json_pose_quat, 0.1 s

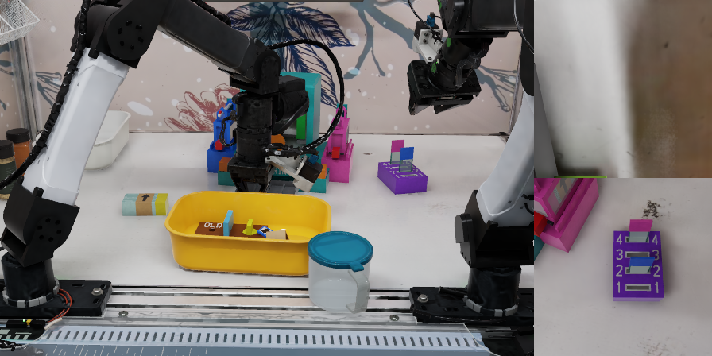R 306 -267 192, 66 14 -74, 21 -98 1, 43. L 267 22 28, 0 2 -100, -98 18 0, 0. Camera -704 -27 467, 93 2 -37, 3 -100 0
{"right": {"position": [0.306, -0.267, 0.192], "rotation": [0.035, -0.928, -0.099, -0.358], "gripper": 0.043}, "left": {"position": [0.267, 0.022, 0.028], "rotation": [0.008, -0.638, 0.770, 0.010], "gripper": 0.000}}

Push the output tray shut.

{"right": {"position": [0.305, -0.266, 0.192], "rotation": [0.036, -0.928, -0.100, -0.358]}, "left": {"position": [0.284, 0.017, 0.025], "rotation": [-0.002, -0.637, 0.771, 0.011]}}
